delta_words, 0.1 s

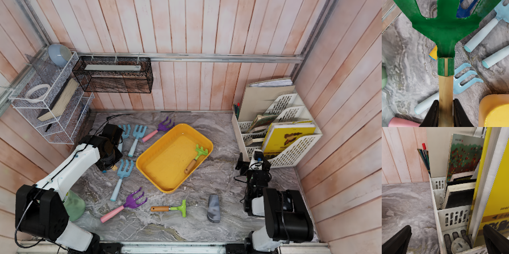R 274 806 449, 15 15 98, 99 -1 -15, 89. L -360 795 414, -27 93 24, 70 2 71, 17. Camera 933, 0 79 61, 100 0 0

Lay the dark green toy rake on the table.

R right 0 L left 46 down 40 near 24 tipaway 2 ccw 19 tipleft 2 close 17
